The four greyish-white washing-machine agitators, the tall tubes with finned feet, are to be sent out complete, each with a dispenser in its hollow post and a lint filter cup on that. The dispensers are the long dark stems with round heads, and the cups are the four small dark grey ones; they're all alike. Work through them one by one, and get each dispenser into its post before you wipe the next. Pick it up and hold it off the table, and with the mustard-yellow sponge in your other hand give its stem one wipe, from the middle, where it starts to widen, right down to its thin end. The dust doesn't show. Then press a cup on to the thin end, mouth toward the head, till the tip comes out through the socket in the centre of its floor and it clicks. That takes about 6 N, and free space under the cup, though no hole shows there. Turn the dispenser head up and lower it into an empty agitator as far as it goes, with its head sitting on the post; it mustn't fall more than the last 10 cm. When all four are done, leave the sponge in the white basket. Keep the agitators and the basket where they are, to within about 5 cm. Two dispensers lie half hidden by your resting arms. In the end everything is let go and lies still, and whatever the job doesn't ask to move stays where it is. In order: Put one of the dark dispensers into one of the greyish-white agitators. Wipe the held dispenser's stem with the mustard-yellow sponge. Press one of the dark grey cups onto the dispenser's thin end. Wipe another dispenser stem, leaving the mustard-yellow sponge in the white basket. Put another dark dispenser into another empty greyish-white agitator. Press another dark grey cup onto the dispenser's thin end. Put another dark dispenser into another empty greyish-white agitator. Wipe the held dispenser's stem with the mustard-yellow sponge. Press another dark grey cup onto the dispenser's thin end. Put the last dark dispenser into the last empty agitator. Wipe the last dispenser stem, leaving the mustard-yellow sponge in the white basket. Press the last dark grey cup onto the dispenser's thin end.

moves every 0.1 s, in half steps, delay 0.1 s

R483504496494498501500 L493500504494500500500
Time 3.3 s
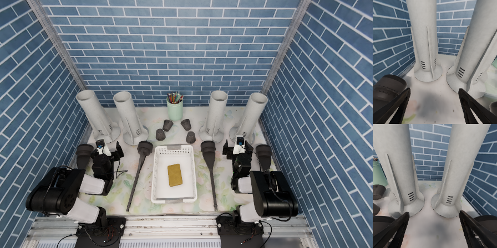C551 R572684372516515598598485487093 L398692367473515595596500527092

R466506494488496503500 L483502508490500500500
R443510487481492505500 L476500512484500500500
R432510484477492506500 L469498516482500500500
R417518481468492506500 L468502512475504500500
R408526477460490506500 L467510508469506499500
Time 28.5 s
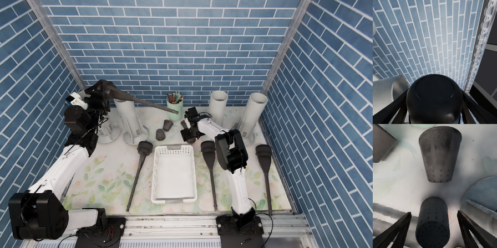C551 R511713401488594531591498541085 L414620390509478597515404477086

R503514489
R503514489
R502508493
R499504496
hold
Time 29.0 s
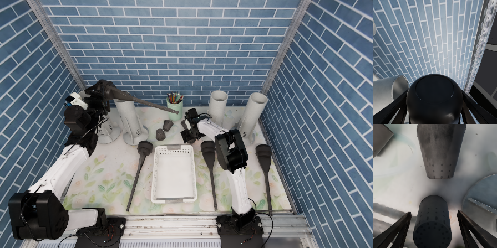C551 R512715400489595530591498541085 L414620390509478597515404477086

hold
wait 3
R500500500500500500460
R500500500500500500460
R500500500500500500460
R500500500500500500460
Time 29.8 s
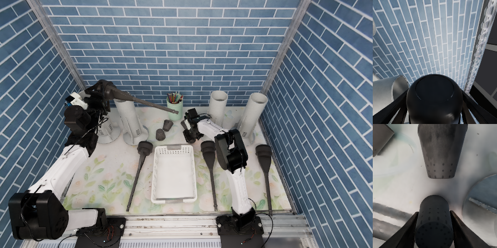C551 R512715400489595530591498541056 L414620390509478597515404477086

R500500500500500500460
R500500500500500500460
R490466502504500501490
R478434503509502502490
R437420505527504508490
R400408510543508516490
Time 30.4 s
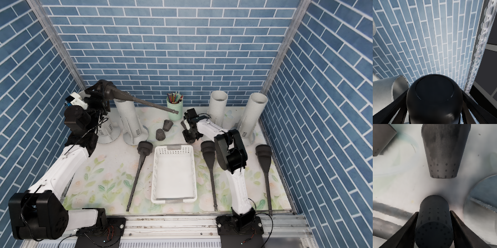C551 R509713399489595531591496542056 L414620390509478597515404477086

R375404504556512527490
R369396504565516538490
R379386503568520549490
R386376504568524557490
R393366492564524567490
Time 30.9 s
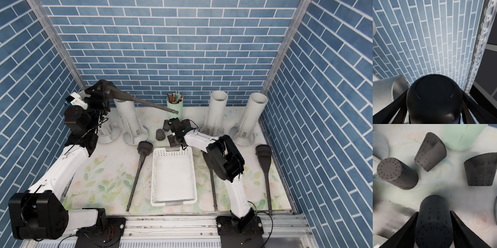C551 R485707391479581555592497540056 L414620390509478597515404477086

R397356482559522574490
R410348469553520582490
R423342463548518587490
R442336459544518594490
R458334455539516598490
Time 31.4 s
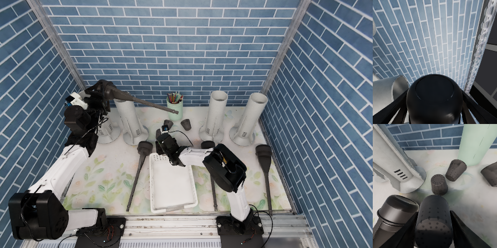C551 R469696379459554574591521536056 L414620390509478597515404477086

R478334454529510602490
R494332460524506605490
R526328487514500606490
R547326507508492605490
R573336536499482595490
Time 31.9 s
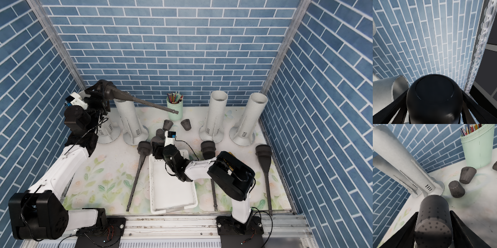C551 R471682370442525577572559536056 L414620390509478597515404477086

R597350560494478584490
R609362557491472572490
R609374539489464564490
R606372503491458562490
R606368480493456564490
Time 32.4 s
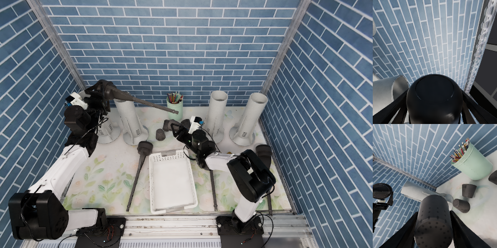C551 R497667386432506573540587530056 L414620390509478597515404477086

R598360445497456563490
R590356424501454562490
R563358406505454554490
R541362399508454549490
R489386422509464535490
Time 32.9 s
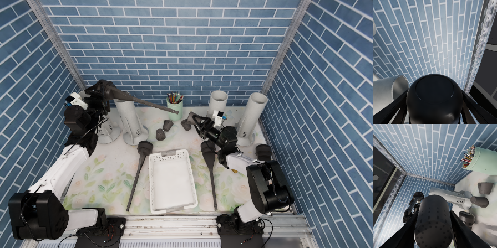C551 R516650379422485560502596527056 L414620390509478597515404477086

R450408448510474522490
R434430475509484512490
R438436493510494508490
R453446512508502506490
R457462519505506505490
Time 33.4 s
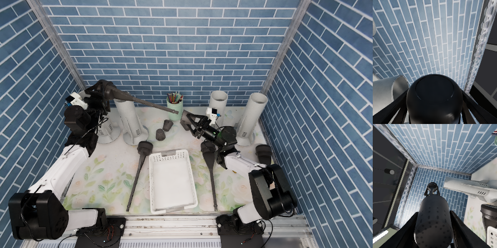C551 R503640373415476548490595529056 L414620390509478597515404477086

R460466520505508503490
R462464520507508502490
R467460516507508502490
R473460515509508504490
R479464514507506502490
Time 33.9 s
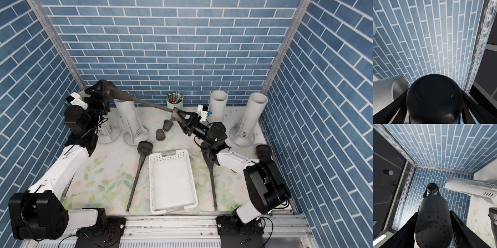C551 R493639376416477549490596528056 L414620390509478597515404477086

R483466513507506502490
R486464510507506502490
R487464507509504504490
R491466506509504504490
R493466506509504504490
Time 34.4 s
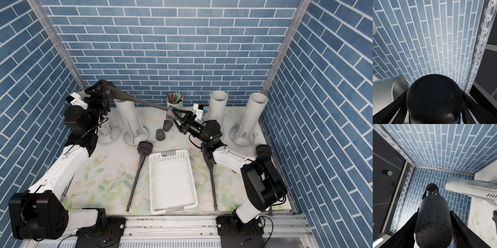C551 R489638377416477549490596527056 L414620390508478597515404477086

R497466505509504504490
R497466503509504504490
R499466502509502502490
R500468500509502502490
R500468500507502502490
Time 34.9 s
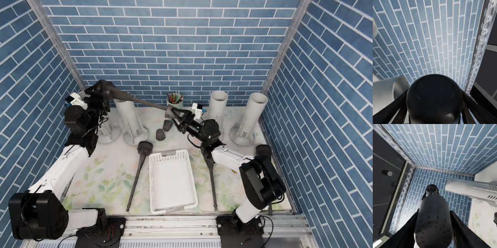C551 R488638378417477550491596528056 L414620391508478597515404477086

R500468498507502504490
R500468498507502504490
R501472498507500502490 L504500501
R501476496507500502490 L506500500
R501480496507500502490 L506500500
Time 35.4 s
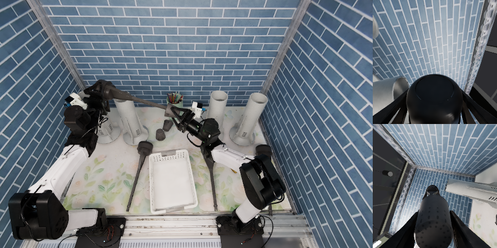C551 R488636379417477551491595529056 L413620390507478597514404477086

R500482494507500502490 L504502501
R500484494 L504504501
R500486494 L504504501
R501486496 L504504501
R500486494 L502504501
R500486494 L502504501
R501486496 L502504501
R501486496 L502504501
R501488496 L502504501
R501488496 L502504501
R501488496 L504506501
R501490496 L502506501
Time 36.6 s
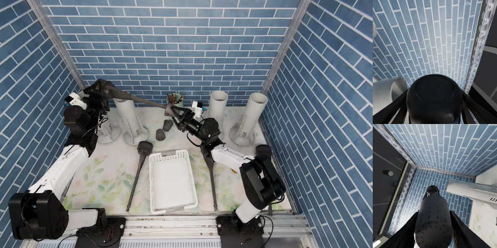C551 R488635379418476551490595530056 L413619390507477597514404476086

R501490496 L502506501
R501490496 L502506501
R501492496 L502506501
R501492498 L502506501
R501492498 L502506501
R519496493 L502506501
R534500489 L502506501
R550504486 L502506501
R558514484
R543534498489500497490 L494496500
R532530506489502497490 L488496501503494495490
R521530509487502499490 L486496501503492495490
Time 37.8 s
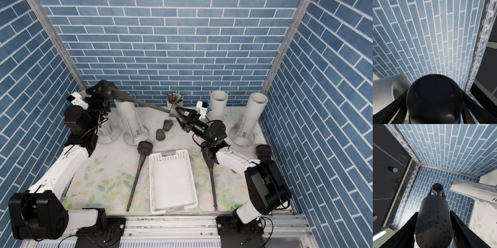C551 R493632374416471547488593535056 L415620390511479597516404477086

R517530510487504499490 L486496501503492495490
R517532510487504499490 L488496501503494495490
R517532512487504497490 L490496500501494498490
R514532513487504497490 L492496500
R507528511489502497490 L496496499
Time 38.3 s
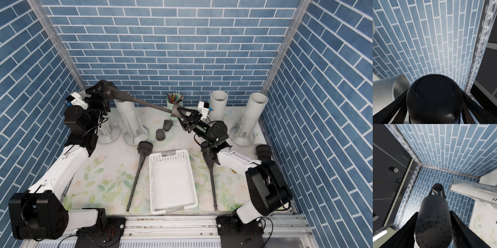C551 R496632375417471548488593535056 L414620390509479597517404477086

R500526508489500497490 L498498500
R498524509491500496490
R498522507493500496490 L500496500
R498520507493500496490 L501494498
R498518507493500496490 L501492498
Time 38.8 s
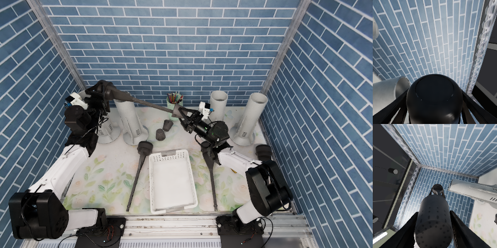C551 R496633375417472549488594533056 L413621391508479597518404478086

R497516505495500497490 L501492498
R497512505 L501492498
R499508502 L501492498
R499506502 L503494497
R499506502 L501494498
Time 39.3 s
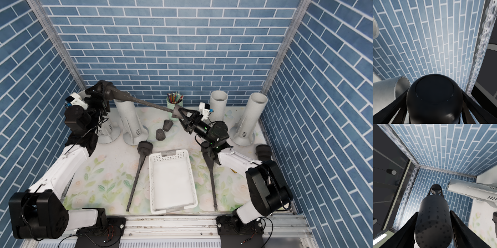C551 R496635375417474549489594531056 L414621391508479597516404478086

R499506502 L501494498
R499506502 L500494498
R499506502 L500494498
R499506502 L500496498
R499504502 L501496498
R499504502 L501496498
hold
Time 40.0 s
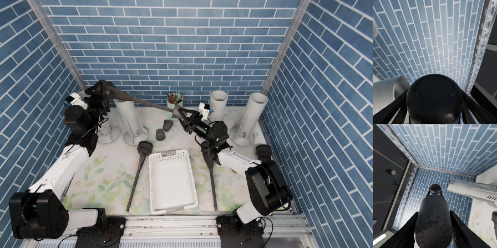C551 R496636375417474549489595531056 L414620391508478597516404477086

hold
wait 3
R497502503
R494506510502496501490
R482502511
R471490509
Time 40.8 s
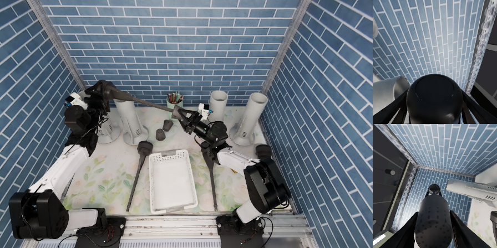C551 R495639377416476549490595529056 L414620391508478597516404477086

R468472504505498503490
R469462501507500504490
R472470503
R477482506
R480488509
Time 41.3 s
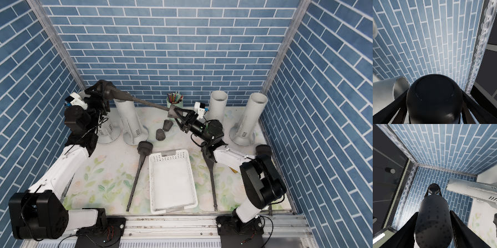C551 R491637378416474547489594531055 L414620391508478597516404477086

R482486509
R485486508
R487486505
R488486503
R490486502
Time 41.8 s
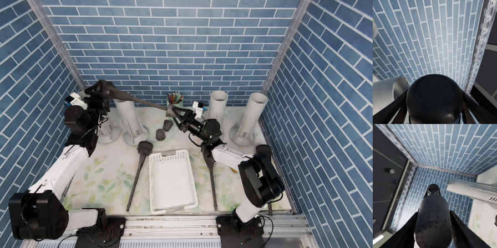C551 R489637378416474548489594531055 L414620390508478597516404477086

R490486502
R492486502
R492486502
R492488502
R494492500
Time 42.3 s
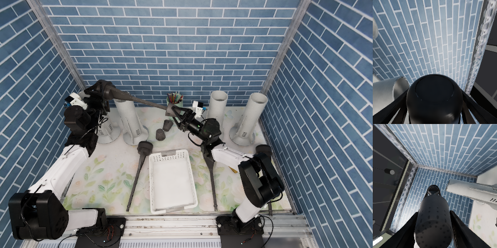C551 R489636379417474549489594531055 L413620390507478597515404477086

R493494496 L504502501
R495496495 L504502501
R495496495 L504502501
R497496495 L506502500
R497496495 L506502500
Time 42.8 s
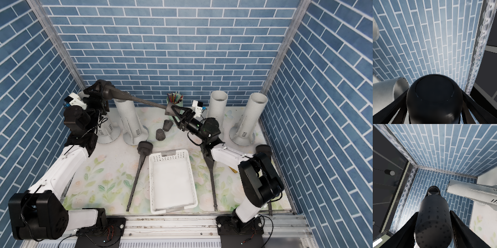C551 R488635379417474550489594531055 L412620390506478597516404477086

R497498495 L506502500
R497498495 L506502500
R497498495 L506502500
R497498497 L506502500
R499498496 L504502501
R497498497 L506502500
R499498496 L504502501
R499498496 L504502501
R499498496 L504502501
R499498496 L504502501
R499498496 L504502501
R499498496 L504502501
R499498496 L504502501
R507500496 L504502501
R515500494 L504502501
R519502493 L504502501
R525504492 L504502501
R519498493500498500490 L504502501
R515490492500496502490
R512486497
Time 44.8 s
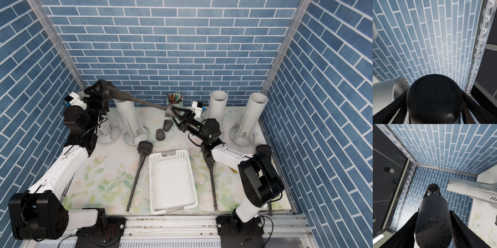C551 R488636378415475547489594531055 L413620390508478597517404477086

R510486498
R506484500
R504484501
R500484502
R499482502
R497484503
R492486502
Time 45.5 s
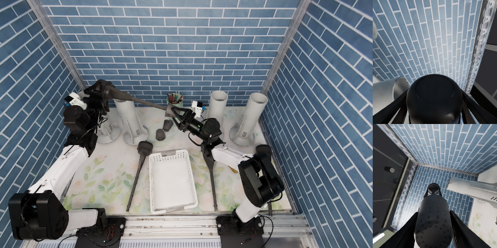C551 R488635378415474546488594532055 L413620390507478597516404477086

R490488502
R488492503
R498500509 L494500501
R503504514496506499490 L492500502
R503504514496506499490 L492500502
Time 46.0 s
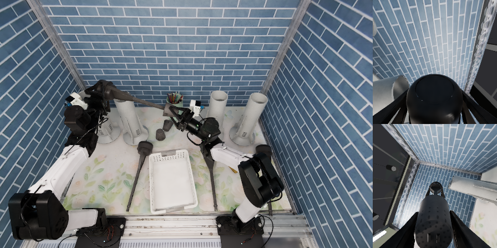C551 R486633377415473544487593533055 L414620390508478597515404477086

R503504514496506499490 L492500502
R503504514496506499490 L494498501
R503504512496504499490 L494500501
R502504510 L494500501
R504504507 L496500501
R503504505
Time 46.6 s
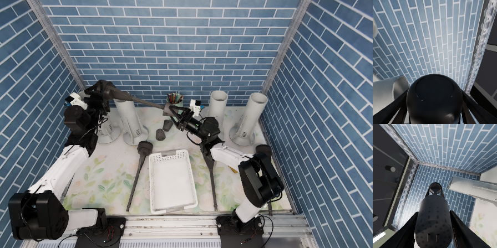C551 R486633378415474545488594532055 L413620390508478597516404477086

R503504505
R503502503
R503502503
R503500503
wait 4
R499498502
R493498504
R488498501 L506502500500504500490
R484498496500498500490 L514504499498508500490
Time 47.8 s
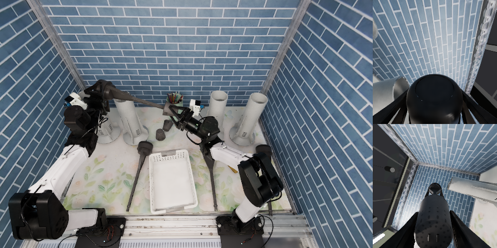C551 R486634379415474546488594532055 L413620391507478597516404477086

R477498489500496500490 L531510499496514501490
R469498483502492500490 L545514497496520501490
R464496478502490500490 L555518497494524501490
R458496473502486500490 L567520496493530504490
R462498472501486498490 L569524495493532504490
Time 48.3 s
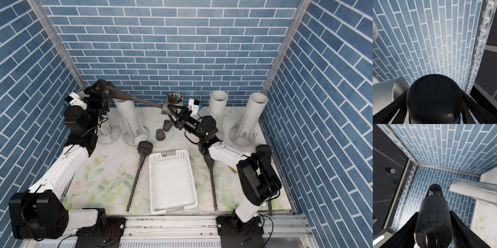C551 R484633379416473547488594531055 L413620391506477597516404477086

R459498469501484498490 L575526496491534504490
R459498469501484498490 L577526495491534504490
R461498468503484497490 L577526495491534504490
R468500471501486498490 L565522496492530502490
R475500473501488498490 L555520497492526502490
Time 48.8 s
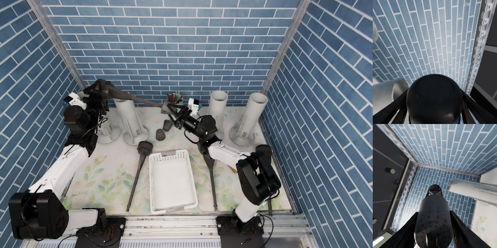C551 R484633380416473547488594531055 L412619391506477597516404476086

R484502477501490498490 L543516498494520501490
R491502482502494500490 L531512499496514501490
R496502484 L522508499496510501490
R501504487500496500490 L514506499498506500490
R503504489 L510506500
R506504490500498500490 L506504500498504499490
R506504490 L506504500
R504504491 L506504500
R504504491 L508504500
R504504491 L508504500
R504504491 L508504500
R504502491 L506502500
R504498493 L506500499
R502496493 L503496497
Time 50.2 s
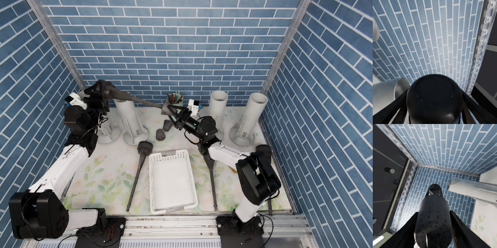C551 R484634379416474547488594531055 L413620391507479597517404478086

R503494495 L503496497
R501494498 L501496498
R502496500 L501496498
L501496498
L501496498
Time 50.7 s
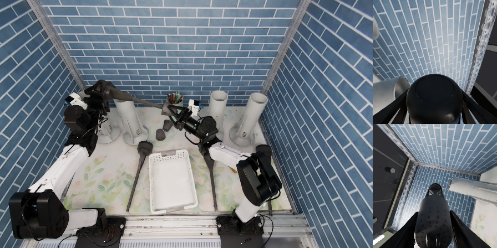C551 R485634379415473546487594531055 L413620391507479597516404478086

L501496498
L501496498
L501496498
L500496498
L500496498
L500496498
L500496498
L500496498
L500496498
L500496498
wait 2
R500500500500500500533
R500498500500500500533
R500500500500500500528
L484496500502492500490
L475496500502490500490
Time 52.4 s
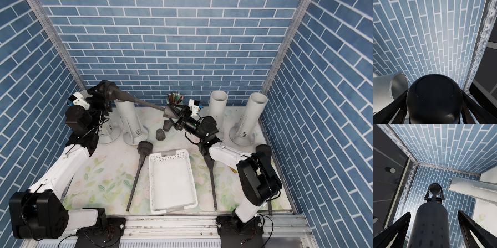C551 R485634378415473546487594531087 L416620391512479597515404477086

L478498501502490500490
L482498500502492500490
R530508488 L484498500502492500490
R560518477 L485498499502492500490
R579536462498502490500 L490498500
R584544458496506484500 L496500499
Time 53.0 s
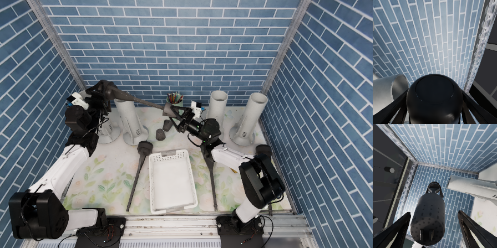C551 R492637376415476547489595529087 L415620391509478597515404477086

R538550464491506471500 L480480503502496510490
R494566475485506456500 L464460505504492517490
R466586486478506446500 L457422502508484533490
R454602491474506436500 L465398500511480545490
R463606491473510433500 L475392500507476552490
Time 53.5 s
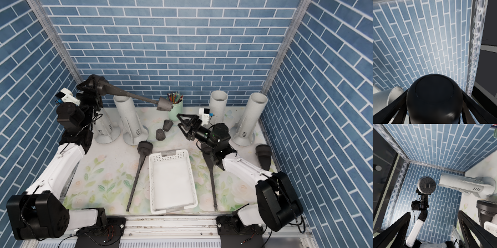C551 R494643368413496549509597524087 L407607389502470595527408471086

R472604486474510428500 L471400501504468557490
R481606482475512424500 L465410507497462556490
R489608480476510421500 L456420513495458555490
R497612478475510417500 L449426519493454553490
R503618479475508416500 L445430520490452552490
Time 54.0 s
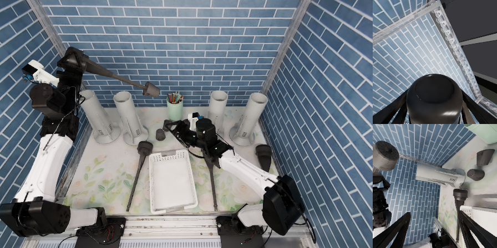C551 R487654363420534550546588513087 L399577384493456590561427469086

R504626476474506410500 L443436520486452553490
R510632473473504408500 L445442520485452555490
R514630466475498405500 L450458521479454559490
R519624460476494405500 L457474525474456560490
R520622458479486406500 L466494529469460559490
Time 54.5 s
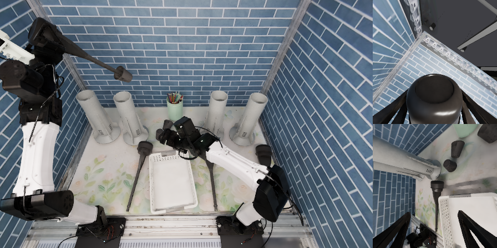C551 R483669358445573542581558504087 L389554380482448583588453490086

R523620453481482406500 L471508532466464556490
R526624454481478408500 L477520532465470552490
R528626456482476410500 L480526534465472550490
R531634474486478425500 L484532535465478544490
R534638489487482437500 L491536537469482541490
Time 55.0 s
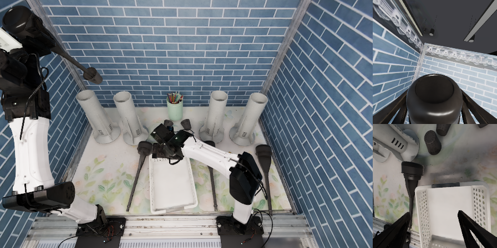C551 R479687351480594528598517514087 L383548377478449583597482514086

R536624503491488457500 L494546541471488534490
R532610511497494470500 L497554544474492529490
R527578508499496480500 L499554546476496520490
R516550508501498485500 L502548541481500513490
R515532509501498487500 L507532529485502508490
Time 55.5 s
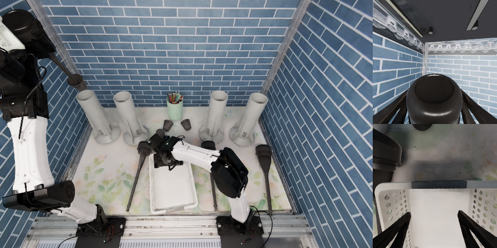C551 R481702351491597525598504519087 L381550379478453586597497524086

R516530506499500488500 L507528527487504505490
R519530503497500486500 L507528527489504505490
R521532501497500486500 L506528525488506503490
R519528501497500486500 L506528525488506503490
R516520498498500490500 L503524522490504500490
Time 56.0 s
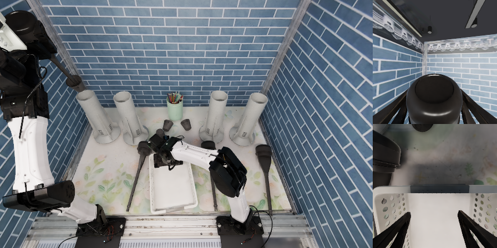C551 R482704352493597525598502519087 L382551380480454587597500523086

R511510495498500492500 L500520518492502500490
R507504496 L498516515
R505502497 L497512513
R503502497 L498508509
L499504504
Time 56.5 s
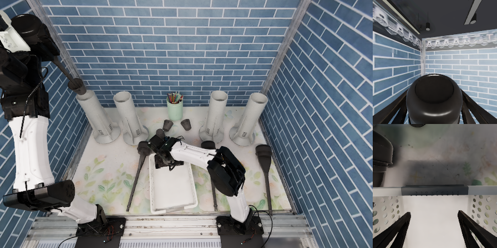C551 R483705352496597525598499519087 L382554382481458589598501522086

hold
L501496498
L501496498
L501494498
L499494496
L499494496
L499496496
L500496498
L499496496
L500496498
L501494498
L501496498
R496498516 L499496496
R494500532 L499496496
R491496548 L501496498
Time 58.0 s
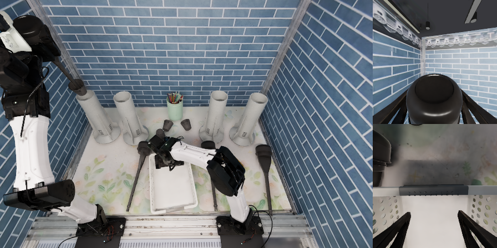C551 R483707353498597524598498519087 L382554382481458589598501522086

R489490554 L501496498
R496486552501504504500 L501496498
R505486546501506504500 L500496498
R505490530501506504500 L501496498
R507490527501506504500 L501496498
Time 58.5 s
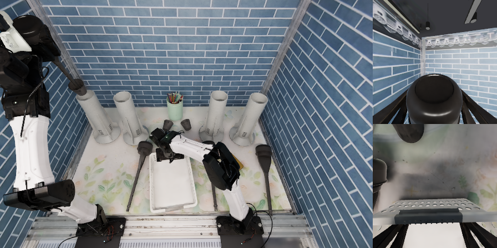C551 R485707363499597524599497515087 L382554382481458589598501522086

R505490528501508504500
R506490532501508504500
R505490528501508504500
R504488524501506506500
R501488522501506506500
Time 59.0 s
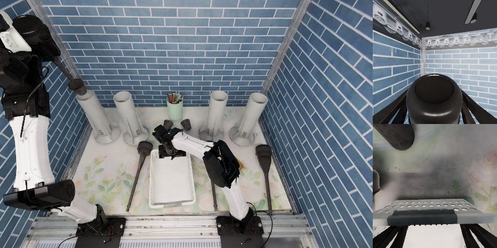C551 R488707366500597524599497512087 L382554382481458589598501522086

R501488522503506505500
R500488525503506505500
R500488527503506505500
R497488521503506505500
R496488517503504505500
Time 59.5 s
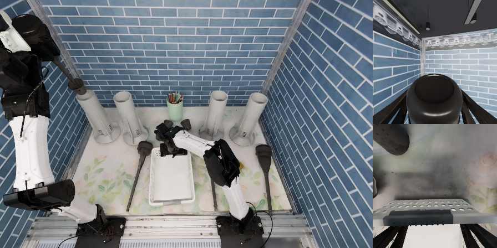C551 R489707369501597524600497509087 L382554382481457588598501522086

R493488512503504503500
R493488512503502505500
R493488512503504505500
R493488512503502505500
R494490510
